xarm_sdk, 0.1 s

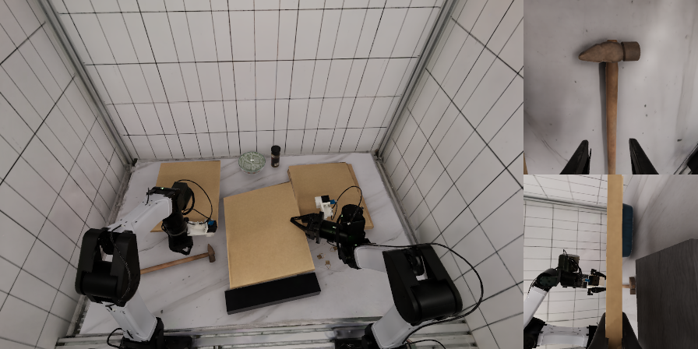R 342 -97 154, 39 91 -17, 4 -21 -98, 10. L 281 258 81, -11 -5 -99, -95 -29 12, 35. Camera -113 1 919, 65 1 -76, 2 -100 0
right.set_servo_cartesian([341.7, -96.6, 154.1, -100.1, -6.7, -21.9])
right.set_gripper_position(95)
left.set_servo_cartesian([280.9, 258.3, 81.0, 173.2, -1.0, -72.7])
left.set_gripper_position(318)

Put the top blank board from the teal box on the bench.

right.set_servo_cartesian([337.2, -93.5, 133.0, -101.9, -4.3, -20.7])
right.set_gripper_position(0)
left.set_servo_cartesian([275.9, 256.7, 75.4, 171.2, 0.0, -72.7])
left.set_gripper_position(313)
